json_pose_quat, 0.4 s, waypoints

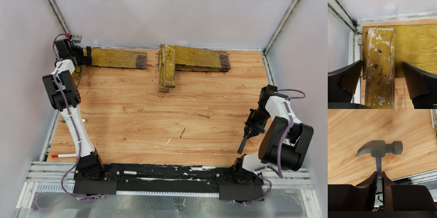R 177 -358 55, -2 0 -100, -49 -87 1, 10. L 621 491 54, 85 -2 -53, -6 -100 -6, 86. Camera -179 6 934, 48 2 -88, 3 -100 -1
{"right": {"position": [0.177, -0.358, 0.055], "rotation": [0.000, 0.968, -0.252, -0.009], "gripper": 0.010}, "left": {"position": [0.621, 0.491, 0.054], "rotation": [0.012, -0.872, 0.041, -0.487], "gripper": 0.086}}

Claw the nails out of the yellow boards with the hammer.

{"right": {"gripper": 0.000}, "left": {"position": [0.567, 0.484, 0.100], "rotation": [-0.009, -0.883, 0.034, -0.468]}}
